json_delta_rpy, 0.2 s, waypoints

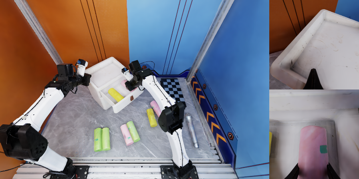R 480 -23 198, 40 39 -83, 69 -72 -1, 39. L 495 233 282, 83 -28 -48, -33 -94 -2, 0. Camera -58 -63 795, 65 0 -76, 0 -100 -1

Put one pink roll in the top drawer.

{"right": {"position": {"x": -1.7, "y": 4.1, "z": 1.1}, "rotation": {"roll": 0.3, "pitch": 0.1, "yaw": 0.9}, "grip": 0.00}, "left": {"position": {"x": -4.6, "y": 2.1, "z": -17.3}, "rotation": {"roll": 0.4, "pitch": 4.0, "yaw": 0.5}}}
